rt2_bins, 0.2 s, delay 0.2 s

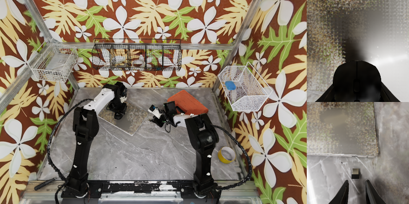R 419 -63 32, 36 66 -66, 88 -48 0, 27. L 457 169 54, 4 -1 -100, -29 -96 0, 57. Camera -118 -57 882, 63 -1 -78, 0 -100 1

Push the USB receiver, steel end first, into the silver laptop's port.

0 128 128 128 128 128 128 185 128 128 123 128 128 128 173
